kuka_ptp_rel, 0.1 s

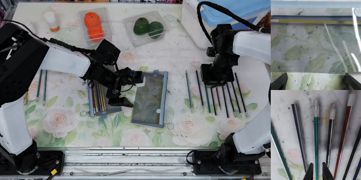R joints 3 96 55 -49 0 5, 271 -292 36, 1 -1 -100, -4 -100 1, 15. L joints -36 112 54 -8 39 53, 245 -9 14, -11 -68 -72, -99 16 0, 90. Camera -119 -8 704, 48 -2 -88, 0 -100 2

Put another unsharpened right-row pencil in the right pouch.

R: PTP_REL {A1 0.02, A2 0.34, A3 -0.75, A4 0.83, A5 -0.03, A6 -0.04}
R: GRIP(15.9)
L: GRIP(90.1)
